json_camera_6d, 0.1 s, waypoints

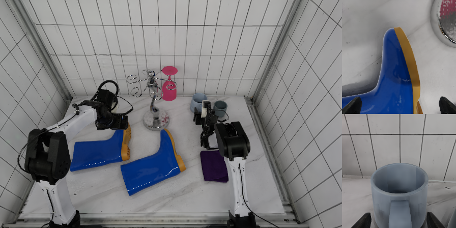R 172 -28 1108, -11 -69 72, 99 -8 7, 63. L -261 60 964, 14 34 93, 99 -2 -14, 92. Camera 886, 0 -65 -76
{"right": {"position": [0.172, -0.028, 1.108], "rotation": [-0.011, -0.720, -0.694, 0.994, -0.085, 0.072], "gripper": 0.063}, "left": {"position": [-0.261, 0.060, 0.964], "rotation": [0.031, -0.942, 0.335, 0.990, -0.017, -0.141], "gripper": 0.092}}

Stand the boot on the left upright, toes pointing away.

{"right": {"position": [0.178, -0.039, 1.067], "rotation": [-0.012, -0.736, -0.677, 0.994, -0.084, 0.073], "gripper": 0.078}, "left": {"position": [-0.261, 0.061, 0.964], "rotation": [0.025, -0.941, 0.338, 0.990, -0.023, -0.137], "gripper": 0.092}}
